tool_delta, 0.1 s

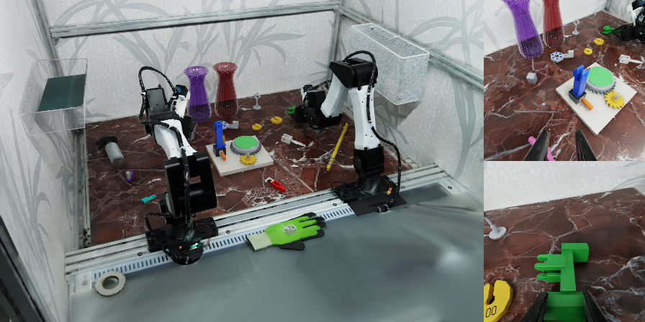R 239 821 1442, -25 39 89, 97 11 22, 32. L -171 642 1054, 29 47 83, 95 0 -33, 25. Camera 861, 0 60 80, 100 0 0

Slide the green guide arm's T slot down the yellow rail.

R536441495530508518468 L500500500500500500501
